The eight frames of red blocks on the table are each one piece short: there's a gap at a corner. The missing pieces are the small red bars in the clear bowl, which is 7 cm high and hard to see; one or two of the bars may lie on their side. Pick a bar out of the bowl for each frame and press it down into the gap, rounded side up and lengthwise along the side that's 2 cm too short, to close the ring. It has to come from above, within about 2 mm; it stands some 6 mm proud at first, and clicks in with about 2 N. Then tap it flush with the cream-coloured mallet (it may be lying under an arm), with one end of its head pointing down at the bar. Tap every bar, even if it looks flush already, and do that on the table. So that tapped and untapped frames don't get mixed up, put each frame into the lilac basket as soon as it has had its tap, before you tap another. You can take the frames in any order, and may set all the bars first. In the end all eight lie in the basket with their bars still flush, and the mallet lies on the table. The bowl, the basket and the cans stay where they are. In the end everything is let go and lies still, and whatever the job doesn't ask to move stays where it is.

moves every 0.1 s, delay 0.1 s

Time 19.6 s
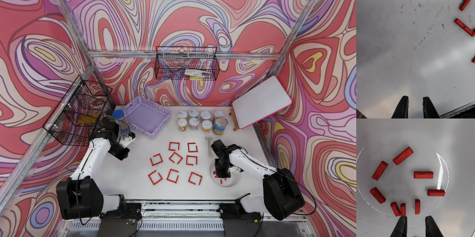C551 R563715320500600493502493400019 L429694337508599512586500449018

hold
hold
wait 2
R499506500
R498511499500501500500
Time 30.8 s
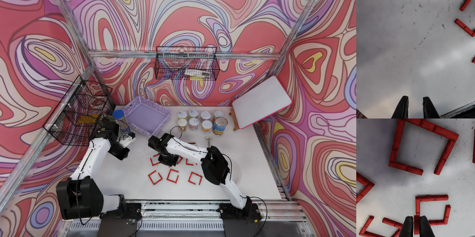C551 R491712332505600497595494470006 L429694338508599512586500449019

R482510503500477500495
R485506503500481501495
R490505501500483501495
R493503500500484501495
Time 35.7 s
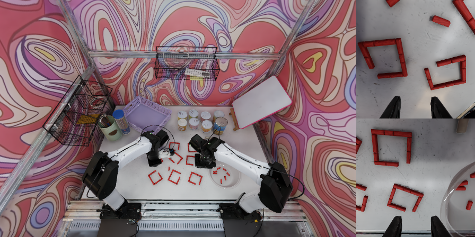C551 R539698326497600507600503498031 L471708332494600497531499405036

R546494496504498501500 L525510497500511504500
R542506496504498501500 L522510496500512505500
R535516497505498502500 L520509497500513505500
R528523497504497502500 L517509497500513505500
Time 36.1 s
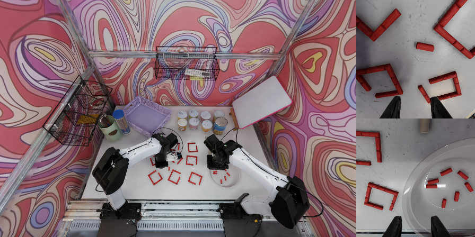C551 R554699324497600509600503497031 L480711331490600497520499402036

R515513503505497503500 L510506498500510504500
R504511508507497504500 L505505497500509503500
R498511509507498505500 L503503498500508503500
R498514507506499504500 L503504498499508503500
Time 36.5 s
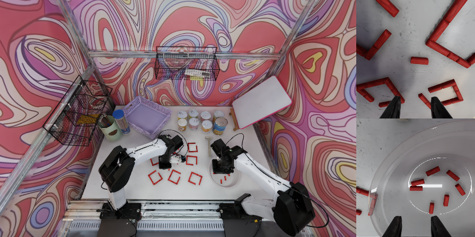C551 R560706322497600509600503499031 L483713331488599498511500401036

R498512508506501504500 L504504498499507503500
R498508509506501504500 L503504497499506503500
R498507508506501504500 L502503497499506503500
R499506508505501503500 L501503496499506503500
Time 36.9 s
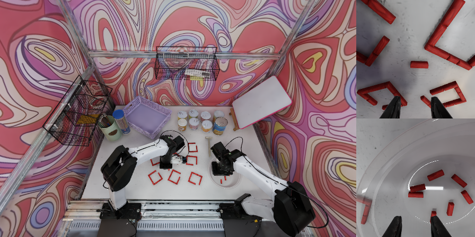C551 R560711322496599510600504500031 L484714331486599499506500400036

R499506507505501503500 L501503497499505503500
R499505507504501503500 L501503496499505503500
R499506506504501503500 L501503496499505503500
R499503506503501502500 L500502496499504503500
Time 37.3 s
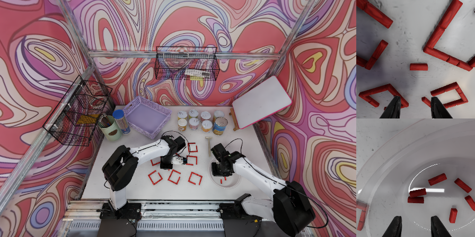C551 R560714323495599512600505501031 L485714331485599499502500400036

R499501505503501502500 L499502497499503502500
R499499505503501502500 L499502497499502502500
R500498505503501502500 L499502496499502502500
R500498504502501502500 L499502497
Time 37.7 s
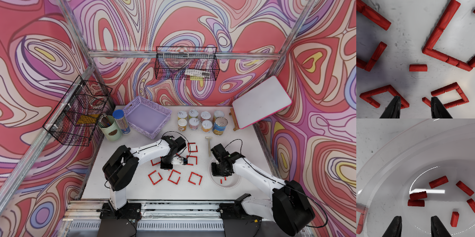C551 R560715323495599513600505501031 L485715331485599500501500400036

R500499504502501502500 L499501497
R500499503 L498500498
R500499502 L498500498
R499498501 L498500498
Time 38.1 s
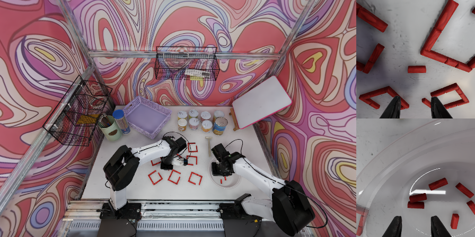C551 R560715324494599514600506500031 L485715331484599500499500400036

R499498501 L498500498
L498500498
hold
hold
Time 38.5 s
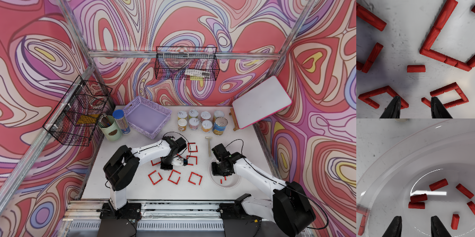C551 R560715324493599515600507500031 L485715331484599500499499400036

hold
R500503503501501500500
R499506506
R499508507502501501500
R499507506
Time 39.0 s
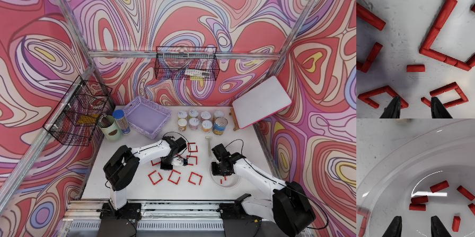C551 R559715325492598516600508500031 L485715331483599499499499400036

R500508503
R501509501499500499500
R502511499
R502512498497500498500
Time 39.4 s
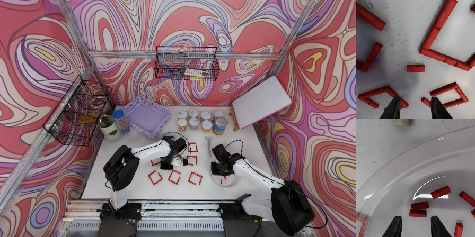C551 R559717326492598517600508499031 L485715331483599499499499400036

R501509498
R501506500
R501504500
R501503500
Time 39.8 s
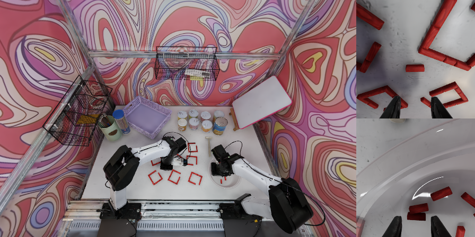C551 R560719325493598516600508499031 L485715331483599499499499400036

R501503499
R501504499
R501503499
R501502500
hold
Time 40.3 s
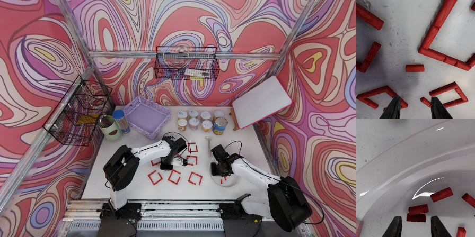C551 R560719325493599515600507499031 L485715330483599499499499400036

hold
R500502501
R500504502501500500500
R501506501
R501507499
R501505500
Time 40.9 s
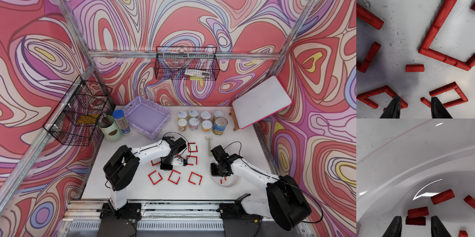C551 R560721325493599515600507499031 L485715330483599499499499400036

R500502501
R500500502
hold
hold
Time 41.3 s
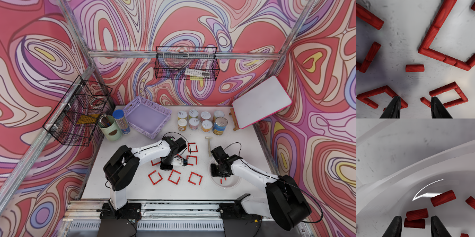C551 R560722325493599515600507499031 L485715330483599499499499400036

hold
R500500501499500500469
R500500501499500500469
R500500501500500500480
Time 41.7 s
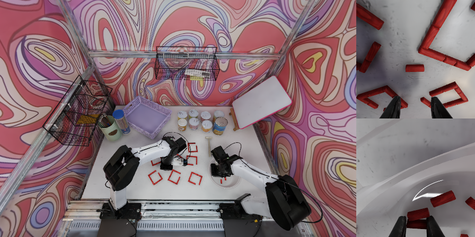C551 R560722325493599515600507499021 L485715330483599499499499400036

R500500501500500500480
R500500500500500500480
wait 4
L502492500
L504485500
L508488500
L512493502501499499500
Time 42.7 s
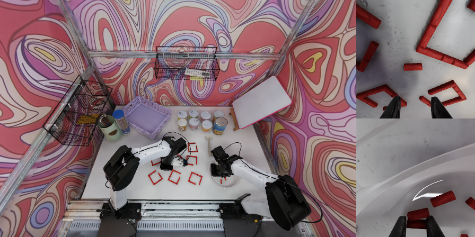C551 R560722325493599515600507499021 L485714330483598499499498400036

L511500501
L509504501
L509507502499497501500
L510508503499497501500
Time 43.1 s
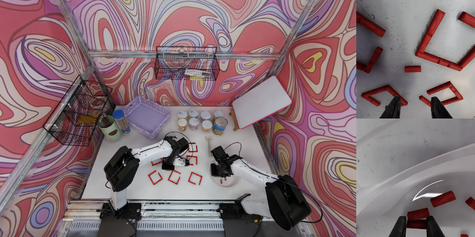C551 R560722325493599515600507499021 L488713330484599500498500400036

L510510503499497501500
L508509502
L507507503
L506505504
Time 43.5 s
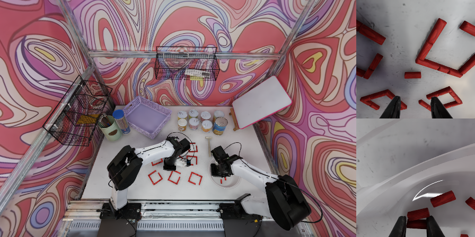C551 R560722325493599515600507499021 L489714330482598499500499400036

L505505504
L505505503
L505505503
L504504503
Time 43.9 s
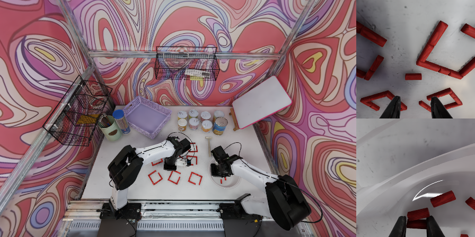C551 R560722325493599515600507499021 L490715330482598499500499400036

L503502502
L502501501
L502500501
hold
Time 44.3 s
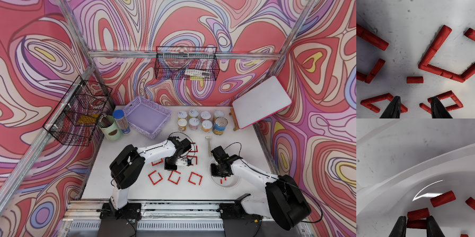C551 R560722325493599515600507499021 L490716331482598499501499400036

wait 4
L502506501
L503511501501500499500
L503510501
L501511499
L498512497
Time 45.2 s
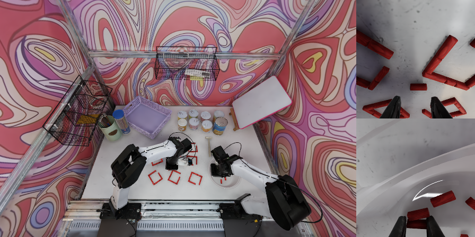C551 R560722325493599515600507499021 L492717332484599500501501400036

L496514496
L496512496
L496510496
L496510495
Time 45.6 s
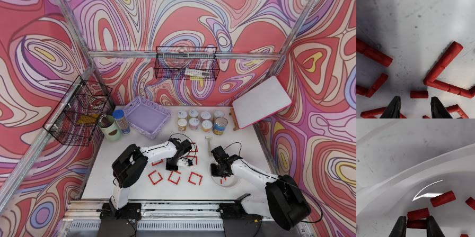C551 R560722325493599515600507499021 L492720332484599501501501400036

L495511495498500502500
L494511494498500503500
L494509495498500502500
L495506495
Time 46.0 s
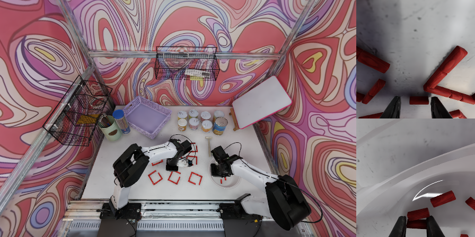C551 R560722325493599515600507499021 L492722332484599500501500400036

L495505495
L495504495
L495504495
L495504495
L495504495
L495504495
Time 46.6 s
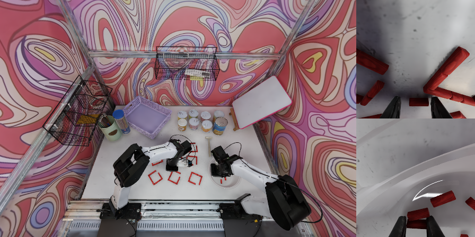C551 R560722325493599515600507499021 L492723331483599500501500400036

L498501498
hold
hold
hold
L500499500500500500464
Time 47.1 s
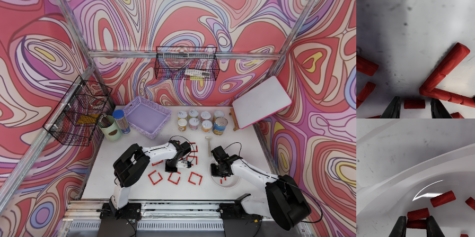C551 R560722325493599515600507499021 L491723330482598499501499400036

L500499500500500500464
L500499500501500500480
L500499500501500500480
L500499501501500500480
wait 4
R500491501501499499490 L500493501
R500483501503498499490 L500488500
R502469504508495499490 L499484500500500497490
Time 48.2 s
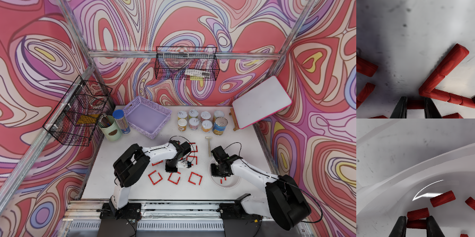C551 R560722325493599515600507499021 L491724330483598499502499400021

R504456508513493500490 L499480501500499494490
R504464506510493499490 L498482501500499494490
R508466509510492498490 L494483499499499490490
R513469512510491497490 L489485499498499487490
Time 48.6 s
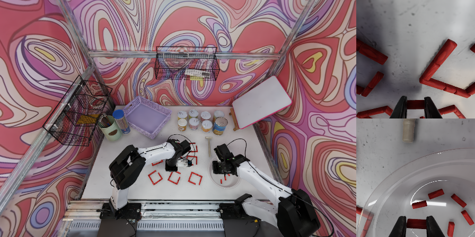C551 R560711328491596526600508505021 L492719330488599501502501400021

R513470512510491498490 L490486500499499487490
R513466519514489499490 L491484503501499483490
R513466524515488500490 L490485504501500480490
R511471522513488501490 L490488503500500482490
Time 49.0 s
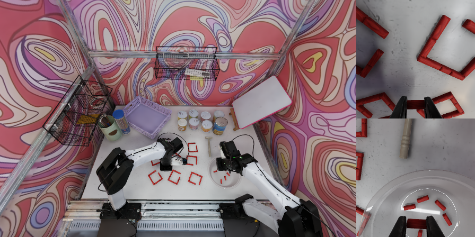C551 R565703332491593535599505511021 L486715329499600500506500400021

R510471528515486502490 L488488505501500480490
R509472533517484503490 L487490505502501479490
R507474532517485503490 L487492503502502481490
R507475537519484504490 L486491505503502479490
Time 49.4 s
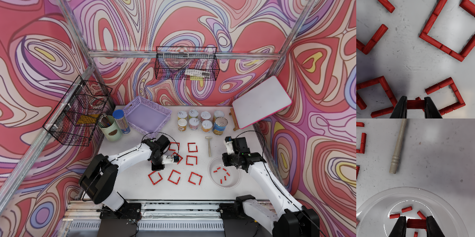C551 R572698339488589544598504518021 L478713329515599500511498401021

R507478541520483505490 L485492505504503477490
R507480537518485505490 L486494504503502480490
R506483540520483505490 L484494504504503479490
R506484543523482506490 L484494505505504477490
